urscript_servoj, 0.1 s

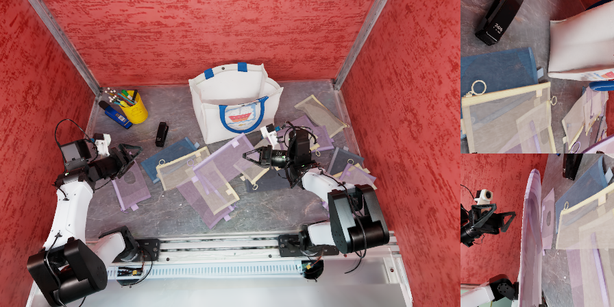R joints 11 79 29 24 -65 50, 274 -102 174, 22 95 -21, 24 -26 -94, 2. L joints 19 61 40 -32 44 -27, 284 279 176, 63 -52 -58, 21 -61 76, 75. Camera -115 -40 934, 47 -1 -88, -3 -100 -1
servoj([0.1865, 1.3782, 0.5015, 0.4233, -1.1291, 0.8674]) # right
rq_move(250) # right
servoj([0.3338, 1.0607, 0.7014, -0.5579, 0.7737, -0.4725]) # left
rq_move(53) # left

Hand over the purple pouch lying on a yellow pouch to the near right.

servoj([-0.0139, 1.3542, 0.5538, -0.1521, -1.3358, 0.3540]) # right
rq_move(255) # right
servoj([0.3823, 1.1880, 0.8204, -0.8794, 0.3937, -0.2435]) # left
rq_move(50) # left
